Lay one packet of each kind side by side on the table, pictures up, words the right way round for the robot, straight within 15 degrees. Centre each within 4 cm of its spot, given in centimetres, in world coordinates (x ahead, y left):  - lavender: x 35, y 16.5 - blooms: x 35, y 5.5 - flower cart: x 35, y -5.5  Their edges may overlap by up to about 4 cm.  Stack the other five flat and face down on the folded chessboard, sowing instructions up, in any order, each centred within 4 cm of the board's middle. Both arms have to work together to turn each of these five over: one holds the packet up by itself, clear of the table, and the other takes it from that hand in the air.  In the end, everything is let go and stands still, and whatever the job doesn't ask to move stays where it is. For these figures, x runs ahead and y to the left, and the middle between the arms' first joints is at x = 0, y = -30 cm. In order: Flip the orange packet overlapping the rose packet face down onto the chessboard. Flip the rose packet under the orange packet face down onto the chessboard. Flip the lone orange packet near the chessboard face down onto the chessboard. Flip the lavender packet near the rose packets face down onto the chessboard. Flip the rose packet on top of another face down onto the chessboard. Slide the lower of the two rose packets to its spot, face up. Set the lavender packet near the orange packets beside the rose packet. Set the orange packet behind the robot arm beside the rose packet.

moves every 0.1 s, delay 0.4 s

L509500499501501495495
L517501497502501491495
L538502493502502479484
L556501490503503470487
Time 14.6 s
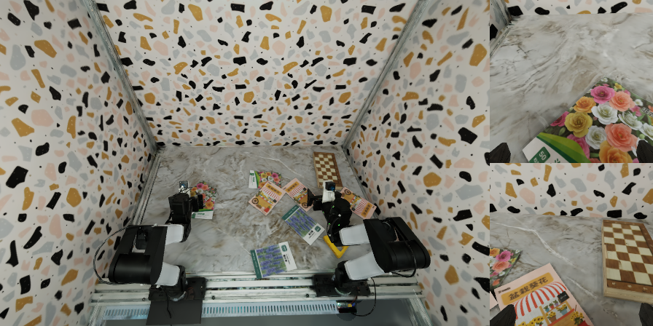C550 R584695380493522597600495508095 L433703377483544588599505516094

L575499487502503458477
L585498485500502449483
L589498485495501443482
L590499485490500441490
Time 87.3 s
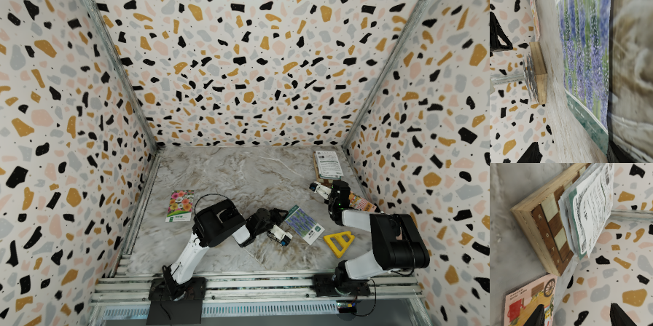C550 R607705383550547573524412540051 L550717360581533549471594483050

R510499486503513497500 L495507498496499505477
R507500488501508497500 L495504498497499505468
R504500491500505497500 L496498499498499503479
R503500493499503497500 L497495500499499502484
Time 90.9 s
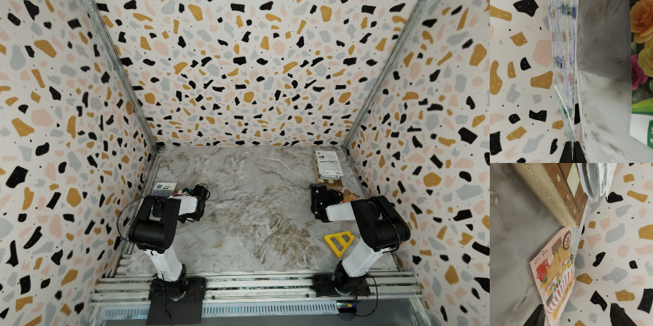C550 R610707377573540555530408526051 L408708356411542517542591495001

L493490490496498507500
L494492492497499506500
L496494494497499504500
L498496496499500503500
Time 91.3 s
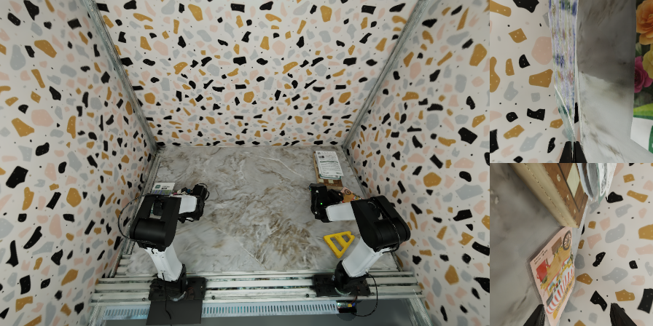C550 R610707377573540555530408526051 L408707356410541516541591496001

L499498497
hold
hold
hold
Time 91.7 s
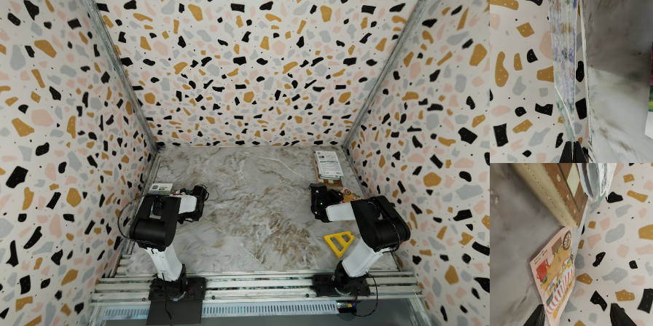C550 R610707377573540555530408526051 L406706354408537514537593494001

hold
R501507502
R503514503500501500500
R504521504
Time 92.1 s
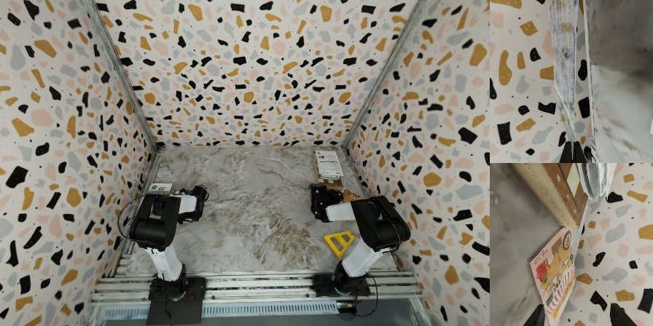C550 R610707377573540555530408526051 L406705354408536514536593494001

R505527504 L501500502
R506525505
R507522506
R506516506
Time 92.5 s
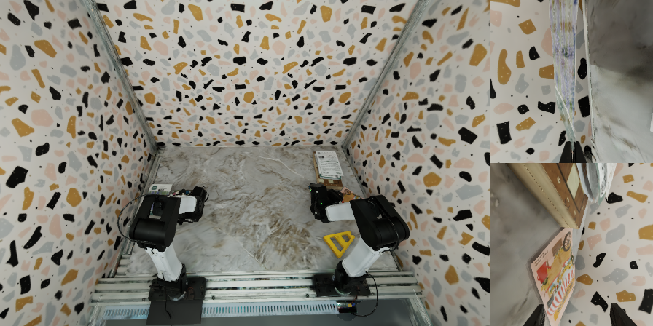C550 R610711378573540555530408527051 L406705353408536514536593494001

R504512504
R504510504
R505512503
R505512502
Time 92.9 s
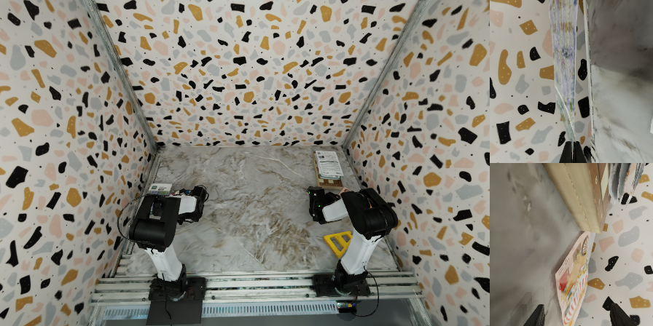C550 R611717378573540555530409527051 L406705353408536514536593495001

R505509501
R504509499
R504509499
R504509499
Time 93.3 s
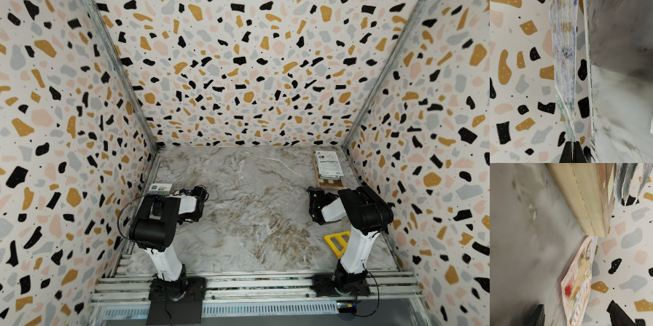C550 R611718380573539556530408524051 L406705353408536514536593495001

R504509498
R503509498497500500500
R502509497496500500500
R501509497496500500500
